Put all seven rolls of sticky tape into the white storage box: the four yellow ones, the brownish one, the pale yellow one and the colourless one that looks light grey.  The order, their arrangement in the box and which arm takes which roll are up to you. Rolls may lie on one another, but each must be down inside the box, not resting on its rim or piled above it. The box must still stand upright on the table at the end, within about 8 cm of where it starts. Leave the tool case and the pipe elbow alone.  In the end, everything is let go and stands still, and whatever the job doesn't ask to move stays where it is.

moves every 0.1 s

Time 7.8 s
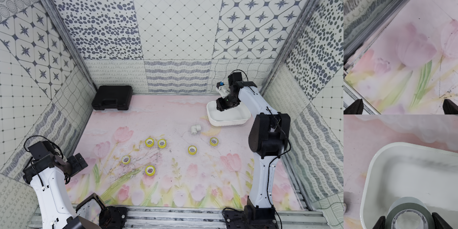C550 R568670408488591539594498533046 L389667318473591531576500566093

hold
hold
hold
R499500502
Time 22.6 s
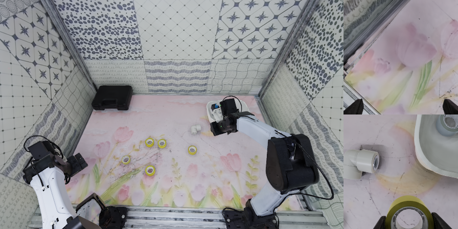C550 R557673378487588545595498530045 L389667318473591531575500566093

R540463533494499499490
R545488539490498499490
R544515541488496500490
R541524542488495500490
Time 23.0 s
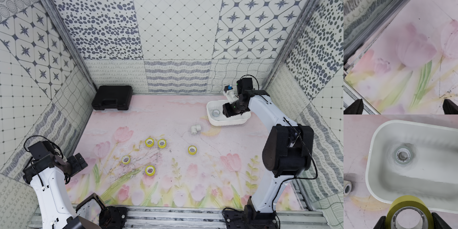C550 R576665397490589544596497527045 L389667318473591531575500566093

R532522535491495501490
R525516532494495502490
R514514520494495502490
R508514512494496503490
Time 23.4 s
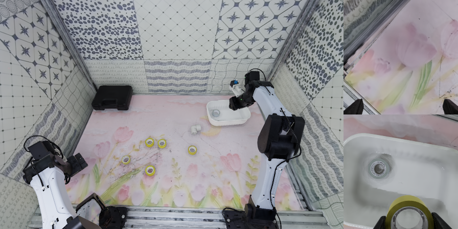C550 R584666406490590543596497529045 L389667318473591531575500566093

R501515503494497503490
R498515498494498503490
R497514497495498502490
R498513499496499502490
